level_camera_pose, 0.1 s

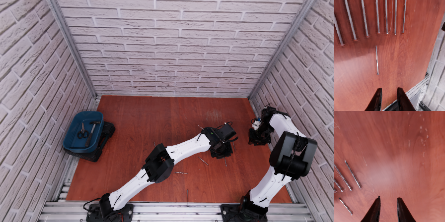R 505 812 433, -1 100 -1, 96 0 -27, 22. L 333 802 357, 57 82 -1, 82 -57 0, 21. Camera 887, 2 78 63, 100 -3 0
R626703358499600499596500473022 L583701339557582499582443500021

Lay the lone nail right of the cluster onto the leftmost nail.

L583700339557582499582443497022
